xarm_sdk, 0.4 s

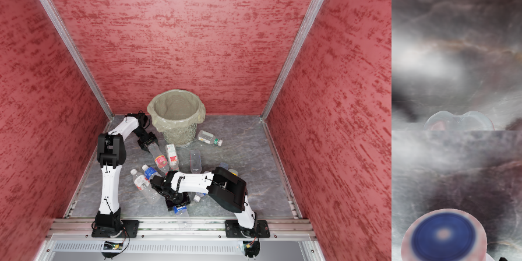R 96 16 25, -15 -6 -99, 34 -94 1, 58. L 436 200 30, -14 -36 -92, 54 -81 23, 58. Camera -126 -60 885, 64 -1 -77, 0 -100 1
right.set_servo_cartesian([95.8, 16.1, 24.9, 179.7, 9.1, 19.8])
right.set_gripper_position(538)
left.set_servo_cartesian([436.2, 200.3, 29.8, 166.1, 17.8, 29.7])
left.set_gripper_position(547)

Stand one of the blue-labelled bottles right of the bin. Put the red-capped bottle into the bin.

right.set_servo_cartesian([95.3, 13.7, 40.8, 179.1, 9.2, 19.7])
right.set_gripper_position(437)
left.set_servo_cartesian([433.9, 200.8, 30.1, 166.9, 18.1, 30.2])
left.set_gripper_position(441)
